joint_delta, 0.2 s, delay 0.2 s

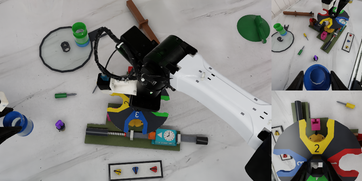R joints 43 111 102 -70 -8 -38, 275 -3 146, 1 22 -98, 99 -13 -1, 33. L joints 35 66 61 -87 51 93, 199 282 223, 41 -66 -62, -85 -53 -1, 44. Camera -10 16 853, 41 -1 -91, -1 -100 1

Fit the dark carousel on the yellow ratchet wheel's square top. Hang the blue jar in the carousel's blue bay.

R499483472534482490467 L500500500501500500456
